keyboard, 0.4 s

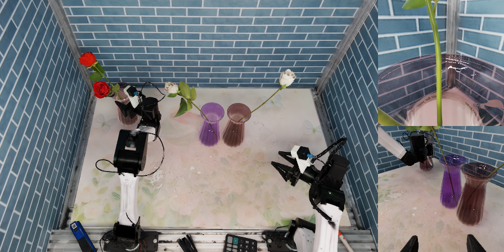R 319 908 451, -76 18 62, 63 1 78, 46. L -285 989 788, -80 -1 59, 59 0 80, 68. Camera 1158, 0 84 54, 100 0 0

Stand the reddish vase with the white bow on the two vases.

L> r36 w1 x17
